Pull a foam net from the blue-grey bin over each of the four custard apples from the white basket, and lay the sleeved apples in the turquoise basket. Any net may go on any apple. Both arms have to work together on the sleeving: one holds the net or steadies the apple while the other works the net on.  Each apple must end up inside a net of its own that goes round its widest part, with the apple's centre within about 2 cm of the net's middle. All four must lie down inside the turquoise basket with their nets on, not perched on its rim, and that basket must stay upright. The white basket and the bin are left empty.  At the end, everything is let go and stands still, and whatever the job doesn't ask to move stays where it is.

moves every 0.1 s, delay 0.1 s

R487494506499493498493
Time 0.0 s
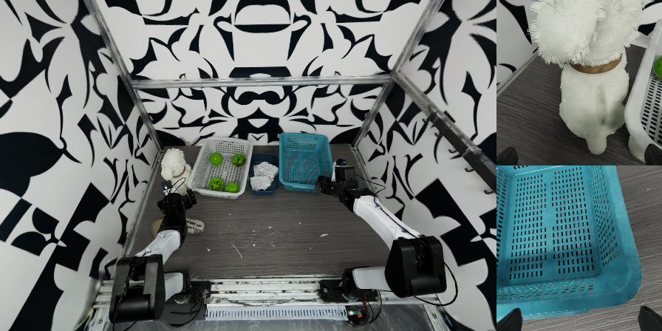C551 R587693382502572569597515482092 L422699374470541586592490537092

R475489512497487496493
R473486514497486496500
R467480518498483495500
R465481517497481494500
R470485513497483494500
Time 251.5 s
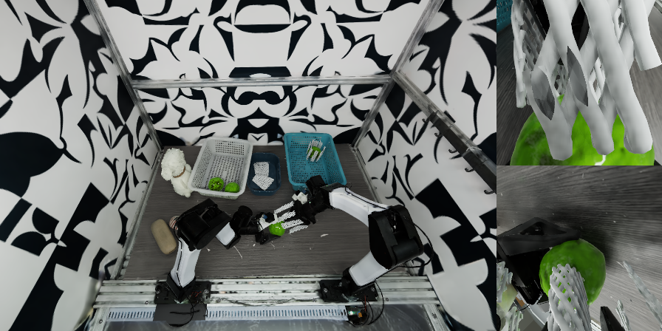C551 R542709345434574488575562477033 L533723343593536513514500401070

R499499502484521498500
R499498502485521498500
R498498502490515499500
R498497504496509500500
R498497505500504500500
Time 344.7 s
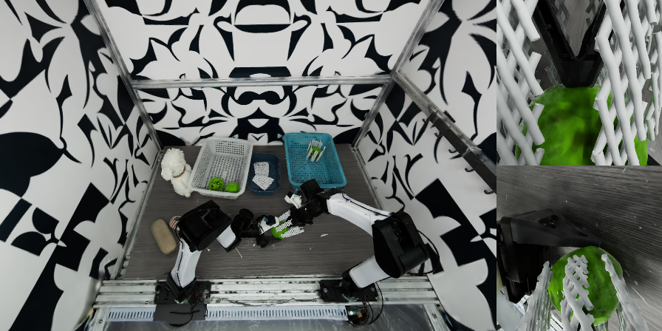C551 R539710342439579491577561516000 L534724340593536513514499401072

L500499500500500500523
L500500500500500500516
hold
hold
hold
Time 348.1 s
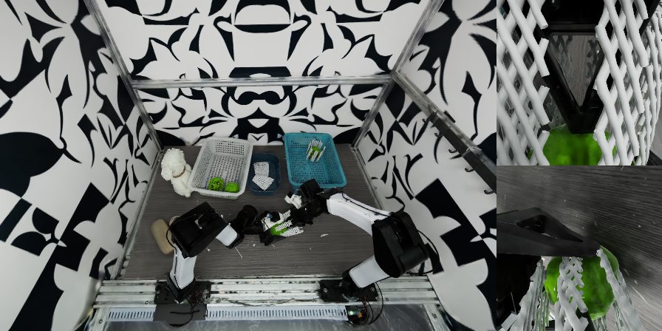C551 R539710341439579491577561515000 L538717341592536513514499401076

hold
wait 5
R502497500
R505494500
R506491500
R507489500
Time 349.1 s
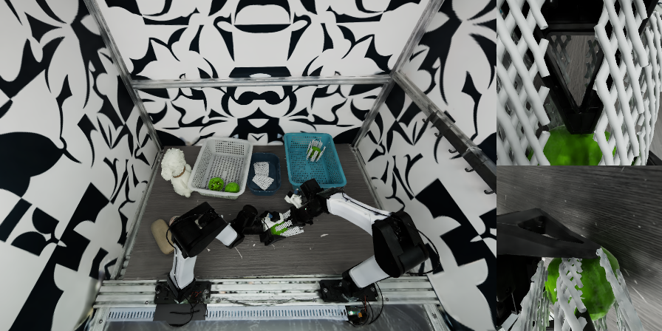C551 R539709342439579491578561515000 L538717341592536513514499401076

R506491499 L499501499
R504494499
R501497500
R500497501
R500497501
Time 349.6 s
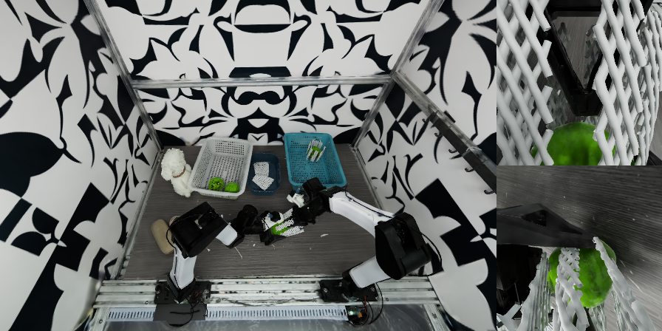C551 R541708341440579490578561515000 L538717341592536513514499401076

R500497501
R500498501
R499498501
R499498501
hold
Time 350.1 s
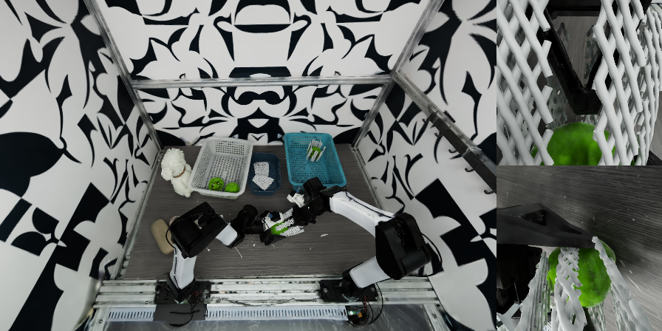C551 R541708341440579490578561516000 L538717341592536513514499401076

hold
hold
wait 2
R507491501
R514483502
R520474502499501499500
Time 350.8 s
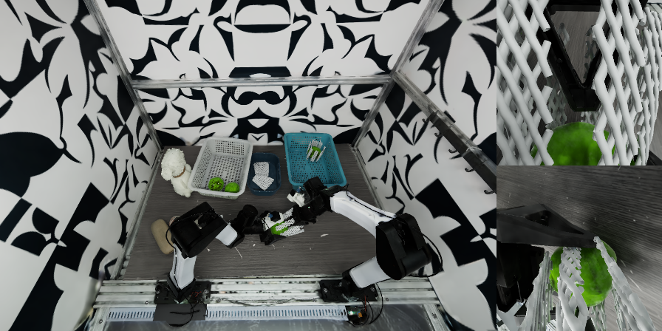C551 R543704343439579492577562516000 L538717341592536513514499401076

R522471498498501498500
R523472494495501496500
R524473491493501495500
R517484489493500496500
R511495488494500496500
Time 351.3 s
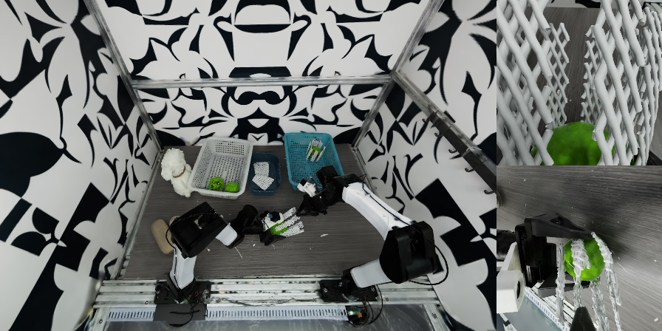C551 R550691346439579495578561514000 L538717341592537513514499401076

R505505487494499497500
R504506490495499497500
R503506493497499497500
R503505494497500497500
R502505496498500498500
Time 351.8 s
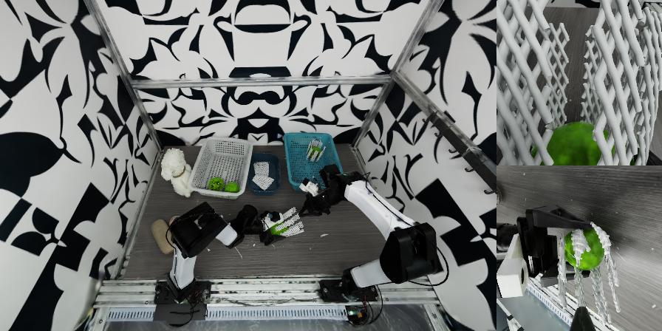C551 R551691344440580492579560512000 L538717341592537513514499401076

R502505497
R502504498
R501504498
R501504498
R500503498
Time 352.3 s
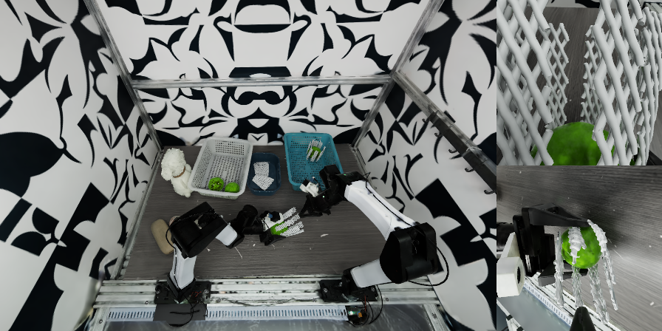C551 R551692343441580491580559512000 L538717341592537513514499401076

R500502499
hold
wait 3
R497499499504495503536
R495499497507489506536
R492497495510484508524
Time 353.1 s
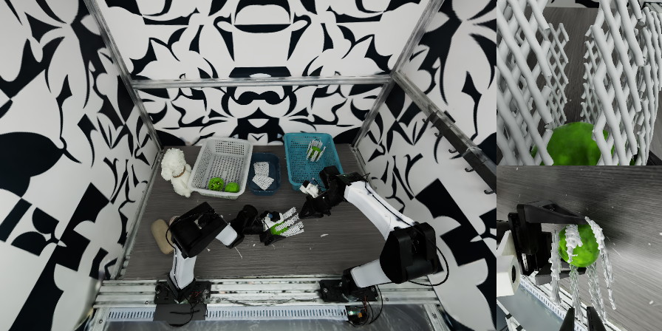C551 R551693342441580490579560516035 L538717341592537513514499401076

R490494494512481511500
R488493494514480513500
R488493494514480514500
R486494494514481513500
R484494495513482513500
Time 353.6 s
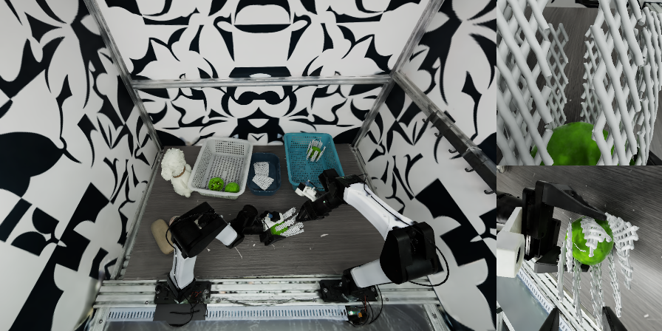C551 R549694340435575486566564540035 L538717341592537513514499401076

R483499496510487510500
R482501496507492508500
R482503497504495506500
R484501499503497505500
R486499501502499505500
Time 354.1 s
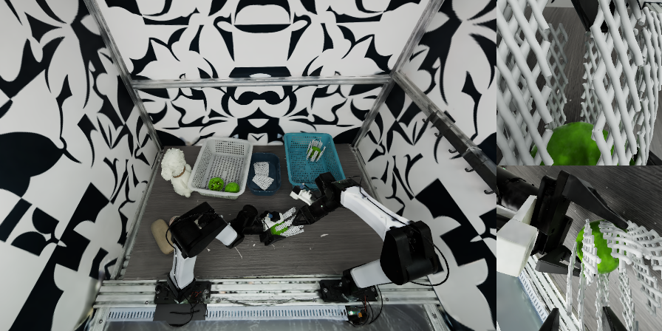C551 R545696338434573485559564550035 L538717341592537513514499401076

R487500501501500504500
R487501500500500504500
R487501499500500504500
R489500499500500504500
R492498500500501503500
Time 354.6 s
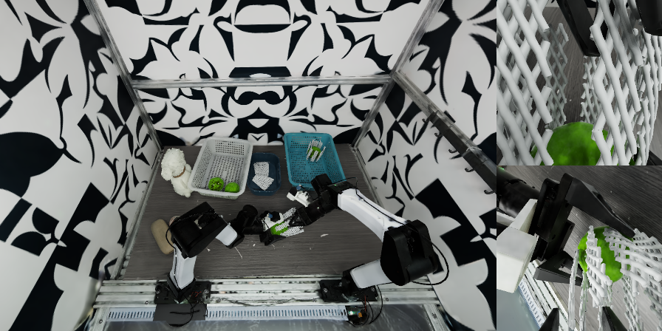C551 R543698338433573485558564551035 L538717341592537513514499401076

R493496501500501503500
R494495500500500503500
R494495499500500503500
R494495499499500503500
R495495499499500503500
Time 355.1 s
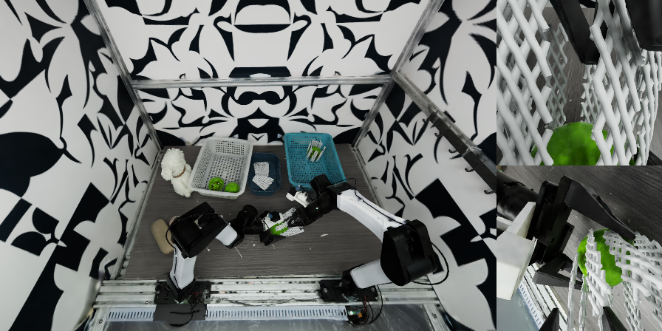C551 R542698338432572486558564550035 L538717341592536513514499401076

R497496499
R498497500
R499498500
hold
R500499501501500500495
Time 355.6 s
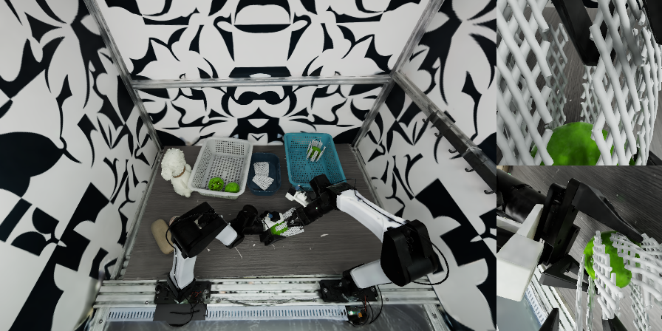C551 R541698338431571485557566549035 L538717341592536513514499401076

R500499501501500500495
R500499501501500500490
R500500500500500500490
R500500500500500500490
R500500500500500500490
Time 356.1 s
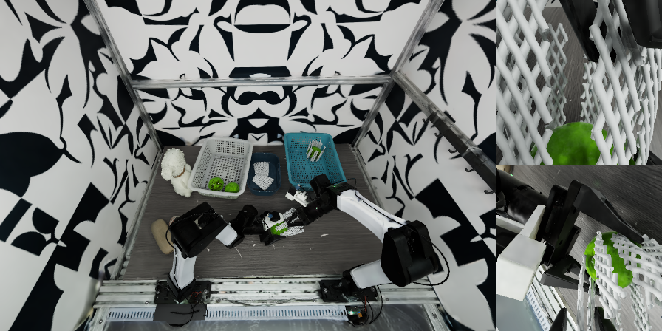C551 R541697338431571486557566550021 L538717341592536513514499401076

R500500500500500500490
R500500500500500500491
R500500500500500500493
R500500500500500500495
R500500500500500500495
